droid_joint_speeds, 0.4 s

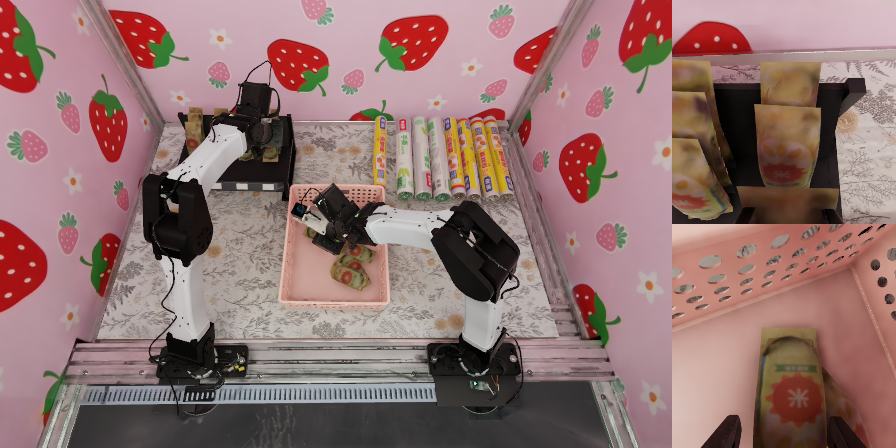R joints 50 109 67 -16 3 -20, 309 34 49, 40 37 -84, 87 -43 22, 53. L joints -16 120 107 -34 -10 -9, 551 183 166, 68 -1 -73, -4 -100 -2, 32. Camera -167 -3 889, 51 1 -86, -1 -100 -1

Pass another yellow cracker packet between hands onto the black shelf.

[-0.01, 0.11, 0.05, 0.05, -0.01, -0.01, 0.43, 0.01, 0.06, 0.06, 0.00, 0.00, 0.00, 0.68]
